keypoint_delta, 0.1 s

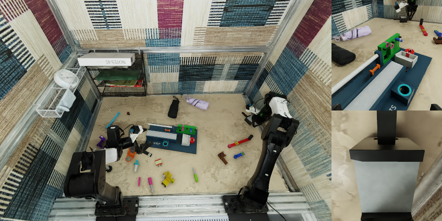R 581 833 557, 0 100 0, 90 0 44, 32. L -108 738 415, 89 22 41, 42 2 -91, 89. Camera 863, -1 78 63, 100 1 0

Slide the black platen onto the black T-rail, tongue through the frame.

R498501501495500499503500503 L500500500500500500501500500
